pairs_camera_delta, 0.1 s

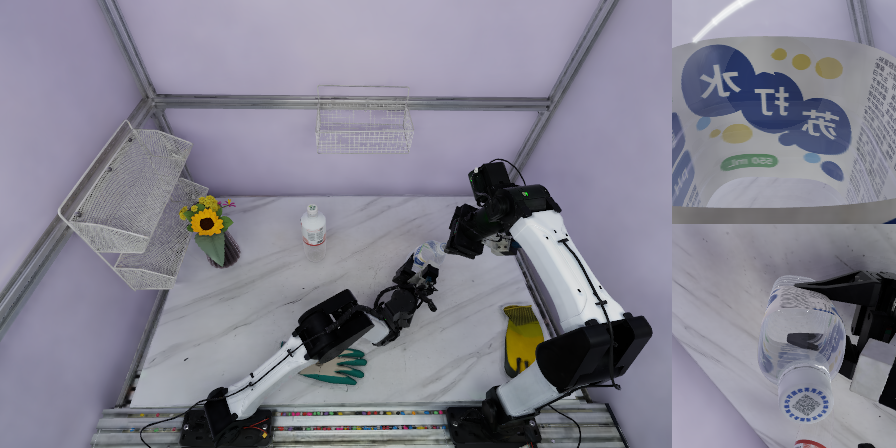R 280 36 780, -19 30 93, -34 87 -35, 57. L 248 107 935, 43 -77 47, 87 48 0, 53. Camera 882, 1 -64 -77

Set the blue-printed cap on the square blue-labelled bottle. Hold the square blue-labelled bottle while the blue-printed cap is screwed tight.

R: position x=+1 y=+9 z=-6 rotation rx=-1.0 ry=-1.1 rz=-3.7 grip=+1 | L: position x=+1 y=+2 z=+1 rotation rx=-0.5 ry=+0.2 rz=+0.8 grip=-40
